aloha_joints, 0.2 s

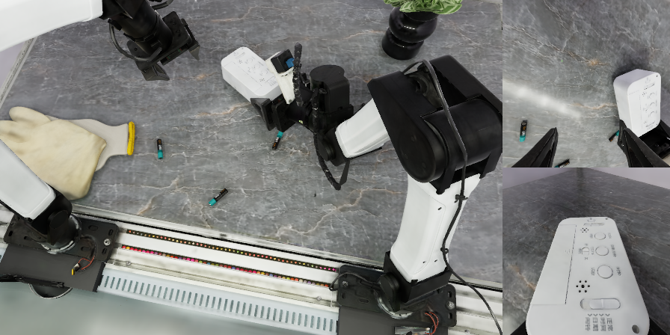R joints 31 114 38 49 -21 -6, 358 -22 40, 54 73 -42, 79 -61 -6, 75. L joints -22 95 74 -52 5 -61, 333 149 126, 23 -21 -95, 57 -77 30, 63. Camera -104 -73 710, 39 8 -92, 18 -98 -1
[-0.385, 1.656, 1.296, -0.899, 0.096, -1.057, 0.69, 0.543, 1.983, 0.663, 0.860, -0.371, -0.105, 0.82]

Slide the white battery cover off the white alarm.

[-0.431, 1.516, 1.067, -0.542, 0.101, -1.328, 0.52, 0.551, 2.135, 0.715, 1.095, -0.413, -0.132, 0.37]
